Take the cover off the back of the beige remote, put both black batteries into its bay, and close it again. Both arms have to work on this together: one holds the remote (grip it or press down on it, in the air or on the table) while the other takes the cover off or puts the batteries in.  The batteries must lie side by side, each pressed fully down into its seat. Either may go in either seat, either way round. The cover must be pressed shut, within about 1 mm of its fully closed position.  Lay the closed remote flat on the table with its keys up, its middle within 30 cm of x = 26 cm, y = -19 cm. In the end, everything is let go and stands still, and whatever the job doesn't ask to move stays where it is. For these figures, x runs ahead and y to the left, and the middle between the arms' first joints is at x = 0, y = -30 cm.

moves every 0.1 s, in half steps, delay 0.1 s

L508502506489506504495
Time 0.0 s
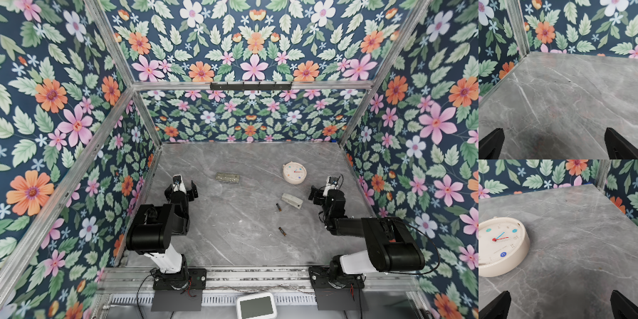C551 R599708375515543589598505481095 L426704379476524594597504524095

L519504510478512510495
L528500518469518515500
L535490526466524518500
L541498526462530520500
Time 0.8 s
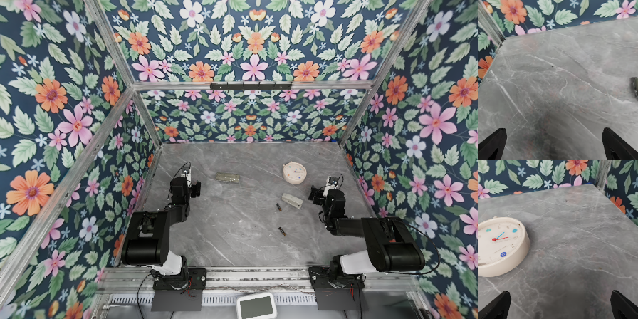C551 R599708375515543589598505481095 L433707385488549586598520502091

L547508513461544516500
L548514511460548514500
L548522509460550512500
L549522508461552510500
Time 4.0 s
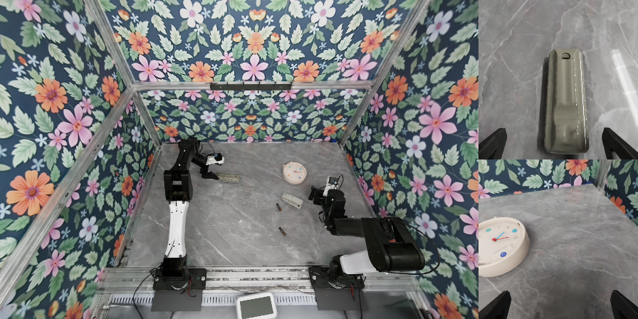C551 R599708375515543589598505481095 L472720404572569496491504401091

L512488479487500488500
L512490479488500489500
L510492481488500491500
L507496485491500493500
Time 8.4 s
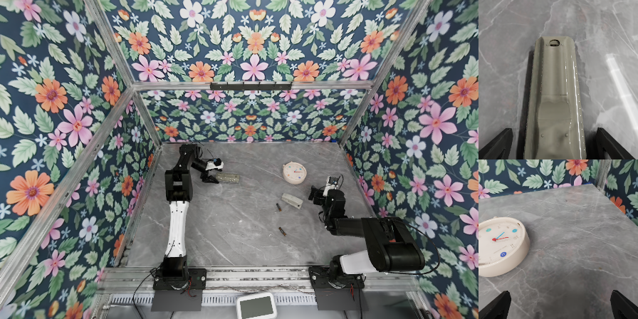C551 R599708375515543589598505481095 L472728401576565491488501401079

L499500496496498499460
L502500495496500499471
L506500494497502499482
L506500494497502499482
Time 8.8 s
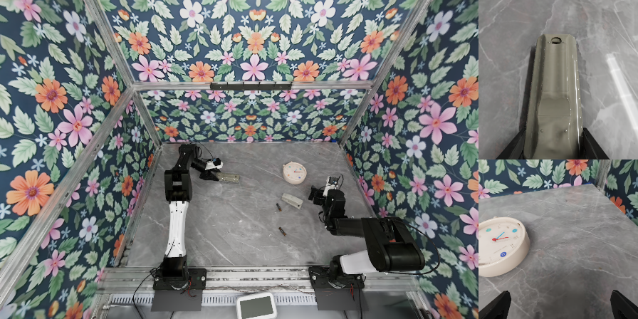C551 R599708375515543589598505481095 L471728402575565492489501401049

L506500494497502499482
R479496495490502508460 L506474494
R456492490479504514460 L506450494
R439484490471508521460 L518440472498490501490
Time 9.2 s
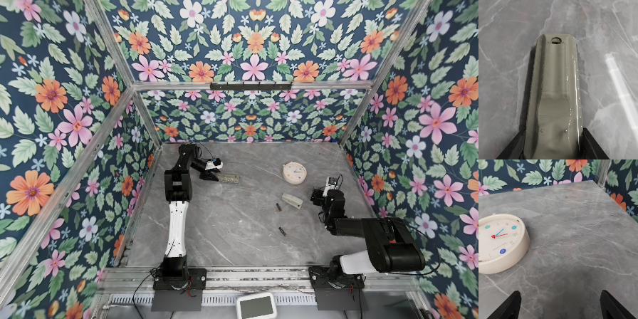C551 R597709374514546588598506481066 L470728400574566490489498401049

R437478490467514522478 L536436458504480501490
R460496482466518518488 L541436460509478501490
R467510471461522516500 L548436487527474503490
R469512466461522516500 L556450497532470499490
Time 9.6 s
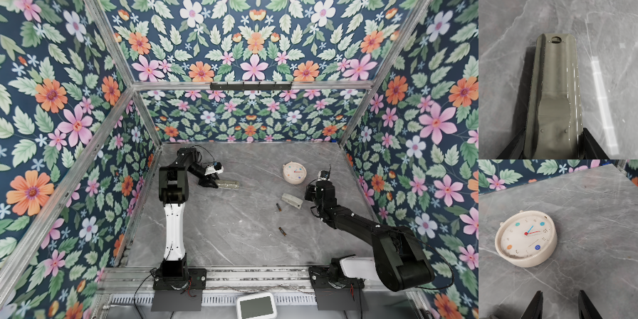C551 R585705375509557582597514480035 L471724387571569488498486401049

R463500473465520515500 L555466483527470499490
R460494476465522515500 L555462489528468496490
R461500473462522513500 L557456495532466495490
R462504471464522513500 L556452495532466493490
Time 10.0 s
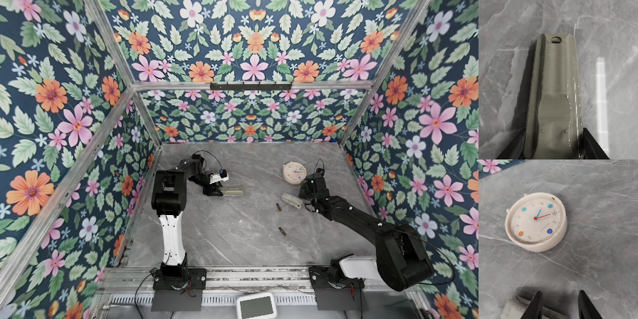C551 R577704373508570571594518472035 L477724375567574498513486402049

R463504468464522511500 L559452492532466493490
R461502467462524511500 L561454491531464491490
R460498472464522511500 L557454493529466492490
R457496468464522511500 L557454488528464490490
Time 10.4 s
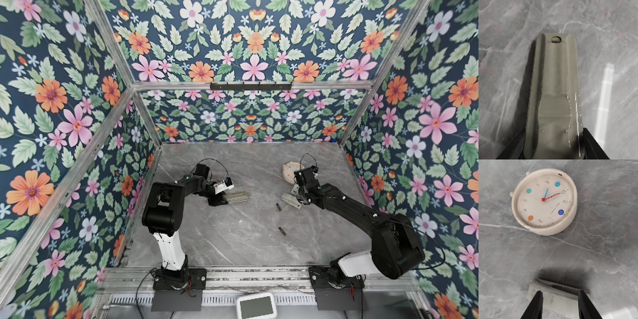C551 R568703371507581558590520462035 L483724364563577512530490405049

R456498465460520512500 L557454486528464488490
R456500465461518510500 L556454484527464486490
R455498463459520510500 L557454482528464484490
R454498459458520508500 L559454481528462482490
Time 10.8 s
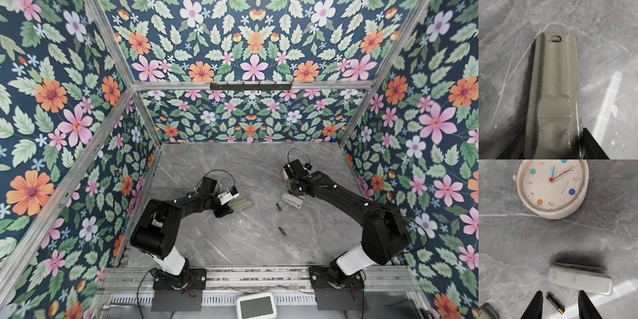C551 R560702370505589545585520452035 L488724353557578525546494411049

R456498458458520508500 L559452481528464482490
R452498455457520509500 L560450479526462478490
R449496452454520508500 L560450479527460475490
R457496456457518505500 L555448487527464475490
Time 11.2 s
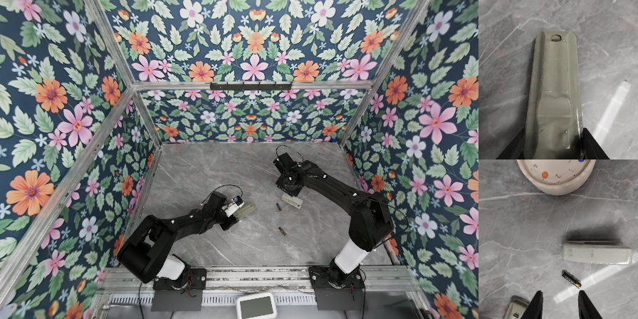C551 R550701368502595530580517442035 L494725342551578537559499420049

R449498452457508505500 L548462504525472474490
R441500447453500506500 L541476520523476475490
R453500451462496505500 L537478525521484476490
R461506455470482506500 L533484529520490478490
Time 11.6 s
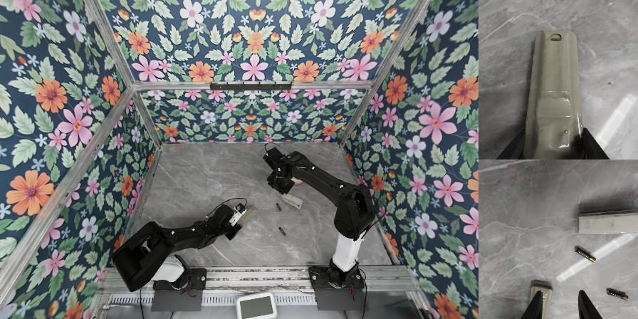C551 R539700366496599515577513438035 L497727337548574547569501428049

R471510455479470505500 L530492524517496481490
R475510464490456508500 L529496522516500484490
R473514471498448507500 L527498516512502487490
R478518474505444507500 L523494511511504490490
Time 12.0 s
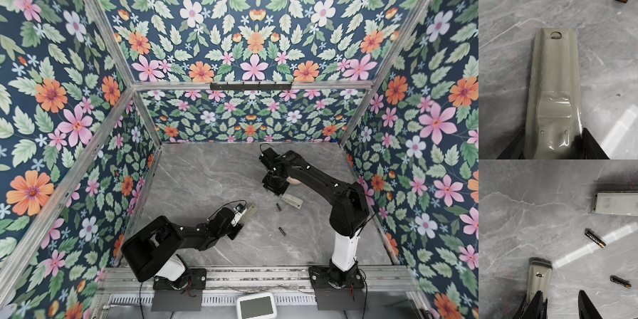C551 R533702362490599508584513447035 L498728340549570552572501431049

R480508479510444509500 L518494504507504491490
R478496485517444511500 L517494500504506494490
R477488489520442514500 L515496499504506494490
R475490490521442512500 L515496499504506494524
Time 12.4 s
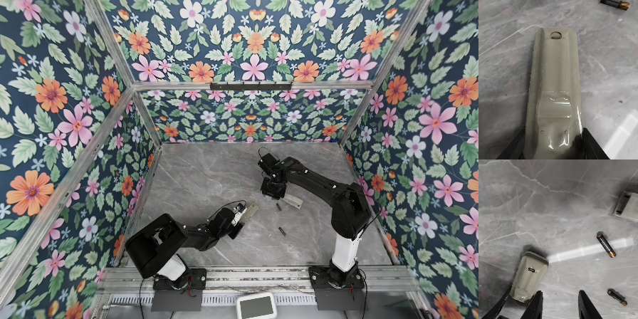C551 R530706360484598508594517470035 L499728341550568554573501431049

R475494490523442511500 L515496499504506494524
R474496492525442510500 L515496499502506495518
R473496490525442510500 L513496495501506497500
R473492495527444510500 L511494494506506494500
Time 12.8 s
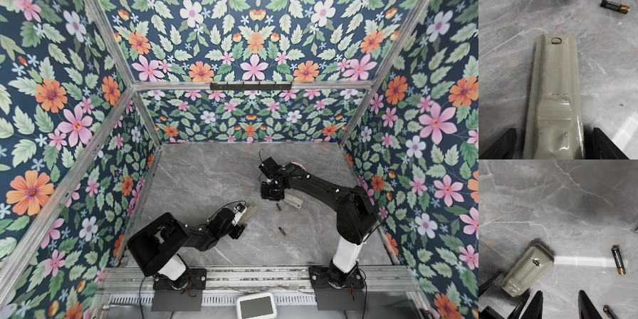C551 R527708360477597512597523497035 L499728341551567555573501432072

R471492495529444511500 L507492495511504490500
R470492494531444508500 L505492496514504485500
R470492494531444508500 L506490498516502484500
R469490496533444510500 L504488499517502483500
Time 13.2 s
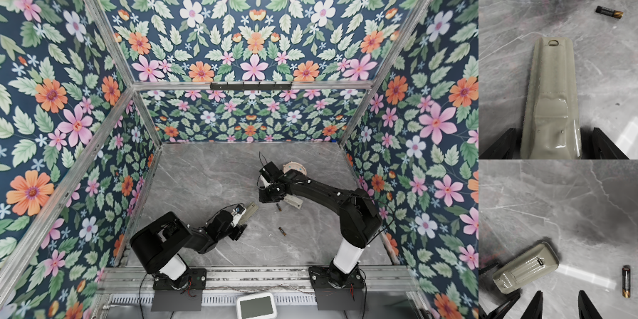C551 R523710359471594517594525524035 L500728341554562557572501431072

R471490495533448510500 L504486499516502484500
R476486498526460508500 L504486499512502487500
R474482499526462508500 L505488502507502491500
R472482499528462507500 L507488502506502494500
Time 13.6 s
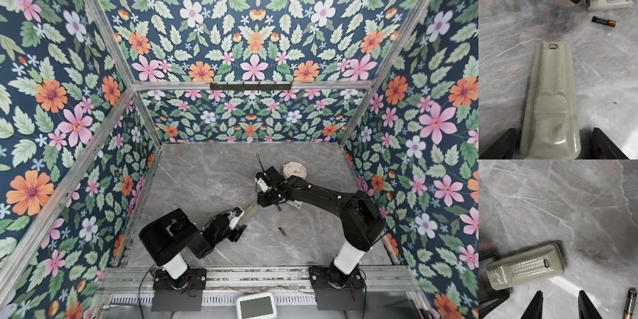C551 R520712358464591521586523546035 L499728340558555561572501431072

R477486495525464506500 L508488504504502494500
R477486495523466505500 L508488504502502495500
R478486497524468507500 L508488504
R482484496519476506500 L508488504
